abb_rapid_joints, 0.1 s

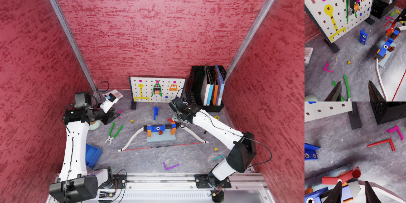R joints 37 94 82 -57 22 48, 335 -130 177, 50 -10 -86, -25 -97 -2, 35. L joints 12 70 79 -66 40 45, 290 255 295, 55 -54 -64, -71 -70 -1, 44. Camera -111 64 879, 63 -2 -77, -1 -100 2
T_ROB_R: MoveAbsJ [37.5,93.7,82.3,-57.5,21.9,47.9], vmax, fine, tool0;
T_ROB_R: g_MoveTo 35.1;
T_ROB_L: MoveAbsJ [11.9,70.2,79.5,-65.9,39.8,44.5], vmax, fine, tool0;
T_ROB_L: g_MoveTo 44.0;

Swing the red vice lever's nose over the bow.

T_ROB_R: MoveAbsJ [37.4,94.1,81.6,-57.8,22.3,48.1], vmax, fine, tool0;
T_ROB_L: g_MoveTo 43.6;
